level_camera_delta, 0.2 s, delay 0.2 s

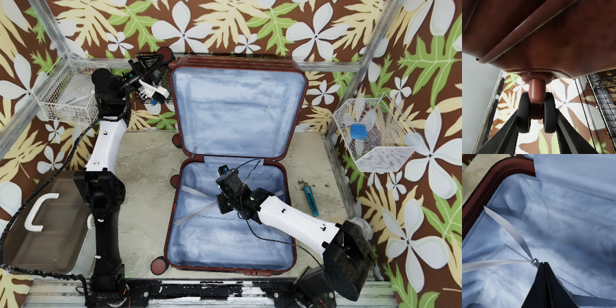R -13 758 398, -31 79 52, 91 8 41, 0. L -219 408 701, 81 -30 50, 1 86 51, 46. Camera 899, 1 79 62, 100 -1 0

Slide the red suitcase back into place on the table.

R518496583528523500500 L499501503499498499493
